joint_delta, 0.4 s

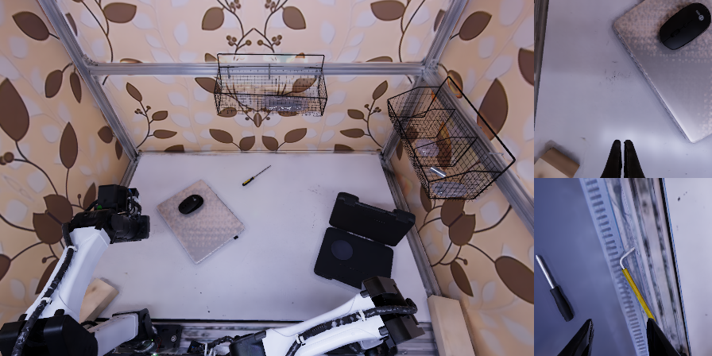R joints 107 96 80 -65 10 33, -71 23 140, 11 20 -97, 96 -29 5, 45. L joints 7 67 56 -55 -1 0, 266 342 158, 41 7 -91, 12 -99 -2, 0. Camera -127 -54 893, 63 1 -77, 0 -100 -1

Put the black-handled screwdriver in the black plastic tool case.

R586580601431437457499
